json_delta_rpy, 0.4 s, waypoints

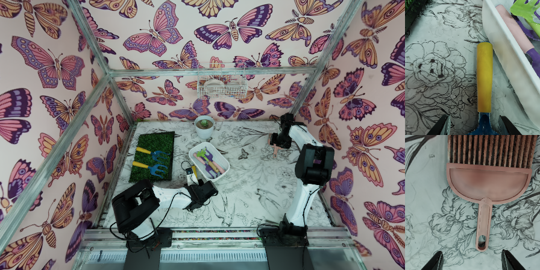R 465 -383 85, 27 -8 -96, -32 -95 -1, 53. L 252 110 51, 75 13 -65, 26 -96 11, 43. Camera -121 56 905, 63 1 -77, -1 -100 -1

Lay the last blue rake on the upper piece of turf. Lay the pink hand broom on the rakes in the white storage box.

{"right": {"position": {"x": 5.9, "y": -14.5, "z": -23.5}, "rotation": {"roll": -0.1, "pitch": 1.1, "yaw": -3.3}, "grip": 0.61}, "left": {"position": {"x": 5.3, "y": -11.0, "z": -3.4}, "rotation": {"roll": 0.2, "pitch": -3.8, "yaw": -2.2}}}
